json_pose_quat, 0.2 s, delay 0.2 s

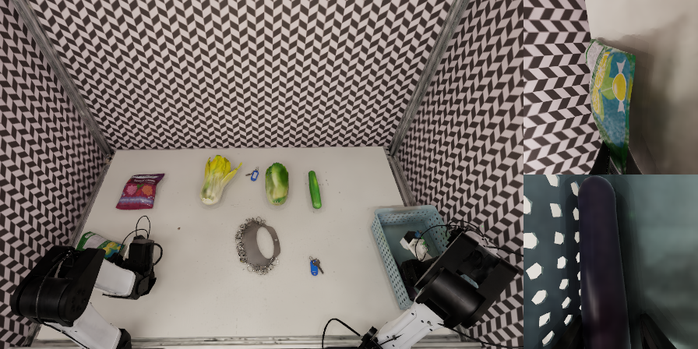R 201 -452 25, 11 38 -92, 12 -92 -37, 48. L 251 432 24, 35 87 -35, -14 -32 -94, 9. Camera -109 -48 883, 64 0 -77, -1 -100 -1
{"right": {"position": [0.201, -0.452, 0.025], "rotation": [0.193, -0.978, -0.048, -0.066], "gripper": 0.048}, "left": {"position": [0.251, 0.432, 0.024], "rotation": [0.559, -0.807, 0.161, -0.105], "gripper": 0.009}}

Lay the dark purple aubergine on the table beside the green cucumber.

{"right": {"position": [0.200, -0.450, 0.025], "rotation": [0.195, -0.977, -0.050, -0.066], "gripper": 0.043}, "left": {"gripper": 0.004}}
